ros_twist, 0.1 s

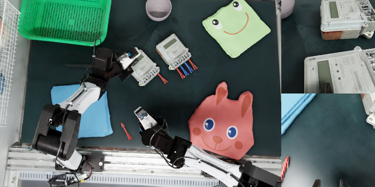R 191 50 58, 52 50 -70, 67 -74 -3, 26. L 429 98 64, 48 -67 -57, -82 -58 -2, 0. Camera 175 59 940, 13 1 -99, 4 -100 0

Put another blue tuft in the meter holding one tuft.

right_twist: {linear: {x: -0.201, y: 0.026, z: -0.017}, angular: {x: -0.07, y: 0.04, z: -0.20}}
right_gripper: {position: 0.026}
left_twist: {linear: {x: 0.000, y: 0.008, z: -0.003}, angular: {x: 0.00, y: 0.00, z: 0.00}}
left_gripper: {position: 0.000}
